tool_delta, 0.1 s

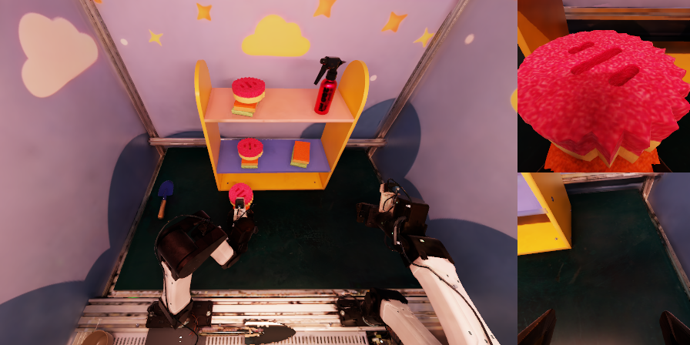R 406 623 345, 11 62 78, 99 0 -14, 97. L -66 757 413, -3 30 95, 100 0 3, 57. Camera 799, 1 78 63, 100 -1 0

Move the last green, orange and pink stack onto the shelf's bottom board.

R500500500500500500499 L506500516501500500459
